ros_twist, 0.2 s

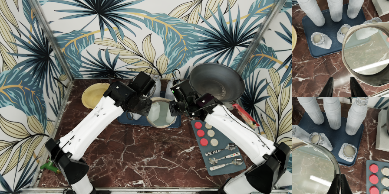R 349 -92 239, 58 13 -80, 23 -97 1, 3. L 314 64 278, 44 -18 -88, -36 -93 1, 29. Camera -97 51 884, 61 -1 -79, 0 -100 1

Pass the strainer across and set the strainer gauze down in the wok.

right_twist: {linear: {x: 0.085, y: -0.117, z: 0.028}, angular: {x: 0.04, y: -0.09, z: -0.08}}
right_gripper: {position: 0.000}
left_twist: {linear: {x: -0.044, y: 0.101, z: 0.020}, angular: {x: -0.02, y: -0.01, z: -0.03}}
left_gripper: {position: 0.030}
